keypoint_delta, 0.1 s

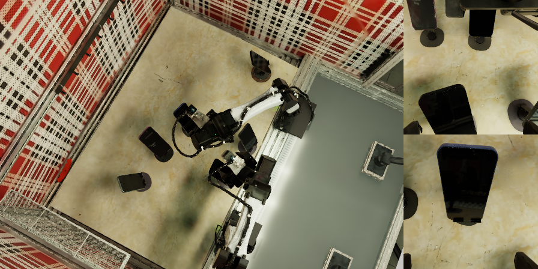R -7 1364 390, -41 83 39, 66 -2 75, 94. L 108 1329 229, -50 69 53, 69 -4 72, 93. Camera 1563, 0 97 25, 100 0 0

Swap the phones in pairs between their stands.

R500500500497500496503499503 L461488482529511497513517501
